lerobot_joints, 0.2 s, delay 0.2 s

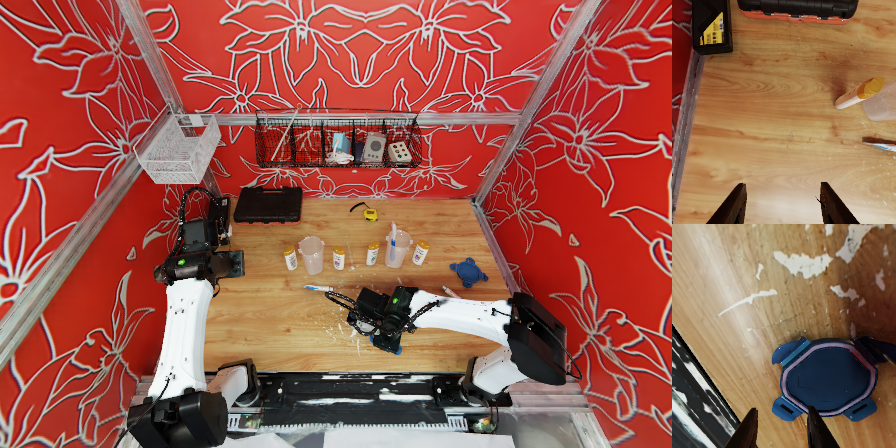R joints 62 90 55 -56 0 -9, 122 -77 56, 0 2 -100, 94 -33 0, 35. L joints 11 63 66 -60 3 5, 272 350 229, 56 6 -83, 9 -100 0, 49. Camera -128 62 873, 65 0 -76, 0 -100 0
{"right_j1.pos": 61.9, "right_j2.pos": 89.6, "right_j3.pos": 55.4, "right_j4.pos": -55.6, "right_j5.pos": -0.2, "right_j6.pos": -9.3, "right_grip.pos": 37, "left_j1.pos": 10.8, "left_j2.pos": 63.0, "left_j3.pos": 66.0, "left_j4.pos": -59.8, "left_j5.pos": 3.4, "left_j6.pos": 5.4, "left_grip.pos": 52}

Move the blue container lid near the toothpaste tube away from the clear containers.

{"right_j1.pos": 61.9, "right_j2.pos": 89.5, "right_j3.pos": 55.2, "right_j4.pos": -56.3, "right_j5.pos": -0.3, "right_j6.pos": -9.6, "right_grip.pos": 38, "left_j1.pos": 10.8, "left_j2.pos": 63.0, "left_j3.pos": 66.0, "left_j4.pos": -59.8, "left_j5.pos": 3.4, "left_j6.pos": 5.4, "left_grip.pos": 53}
